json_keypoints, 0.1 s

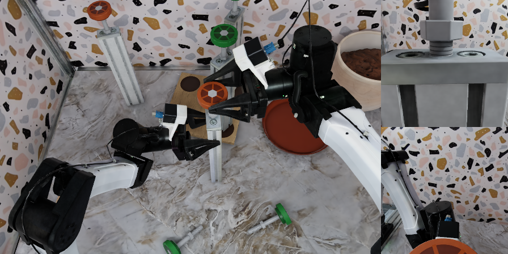R 351 4 387, -18 98 -3, 98 18 2, 58. L 352 7 249, 8 -98 16, -100 -8 -1, 61. Camera 0 -10 853, 51 10 -85, 6 -100 -8
{"right": {"points": [371.7, -114.1, 390.5, 312.4, -2.9, 385.7, 388.8, 10.8, 387.4]}, "left": {"points": [342.3, 125.4, 230.3, 312.1, 3.9, 248.9, 392.4, 10.7, 249.4]}}

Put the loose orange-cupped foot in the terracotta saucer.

{"right": {"points": [337.0, -117.2, 425.0, 336.9, 4.2, 426.8, 373.5, -1.6, 430.7]}, "left": {"points": [342.3, 125.5, 230.3, 332.2, 5.7, 249.0, 372.1, 9.0, 249.3]}}
